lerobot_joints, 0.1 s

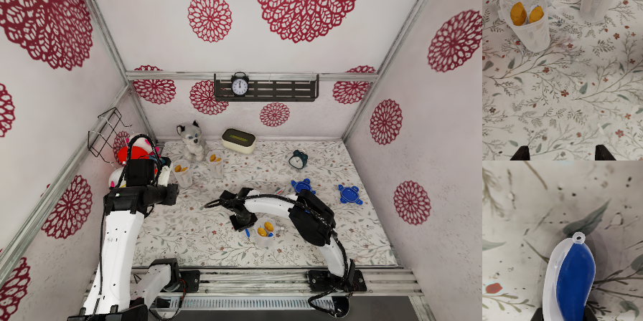R joints 58 125 90 -58 -1 34, 208 39 16, -1 -1 -100, 42 -91 0, 22. L joints 3 57 67 -66 7 10, 240 301 262, 57 -8 -82, -14 -99 0, 45. Camera -130 53 879, 64 0 -77, 0 -100 0
{"right_j1.pos": 57.6, "right_j2.pos": 124.9, "right_j3.pos": 89.8, "right_j4.pos": -57.7, "right_j5.pos": -1.2, "right_j6.pos": 34.2, "right_grip.pos": 24, "left_j1.pos": 3.1, "left_j2.pos": 56.8, "left_j3.pos": 67.1, "left_j4.pos": -66.3, "left_j5.pos": 7.0, "left_j6.pos": 9.6, "left_grip.pos": 49}

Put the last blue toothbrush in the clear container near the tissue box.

{"right_j1.pos": 56.9, "right_j2.pos": 123.0, "right_j3.pos": 92.1, "right_j4.pos": -60.8, "right_j5.pos": -2.5, "right_j6.pos": 32.6, "right_grip.pos": 20, "left_j1.pos": 3.1, "left_j2.pos": 56.8, "left_j3.pos": 67.1, "left_j4.pos": -66.3, "left_j5.pos": 7.0, "left_j6.pos": 9.6, "left_grip.pos": 48}
